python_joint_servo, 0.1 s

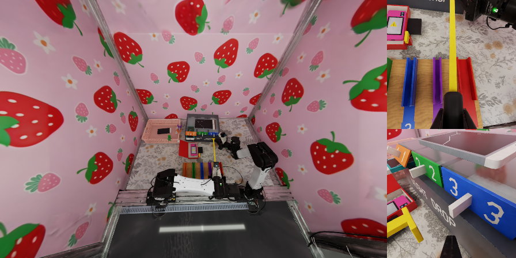R joints 13 109 37 53 -33 -7, 411 -126 83, 67 70 -27, 70 -70 -8, 0. L joints -93 104 84 -57 -45 -86, 102 -70 149, 71 -17 -69, -9 -99 14, 20. Camera -119 87 893, 63 -2 -77, -3 -100 0
right.servo_j([0.220, 1.907, 0.638, 0.927, -0.582, -0.113])
right.gripper.move(0.000)
left.servo_j([-1.619, 1.821, 1.458, -0.999, -0.789, -1.504])
left.gripper.move(0.020)

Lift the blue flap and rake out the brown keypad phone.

left.servo_j([-1.612, 1.904, 1.486, -1.088, -0.758, -1.511])
left.gripper.move(0.000)
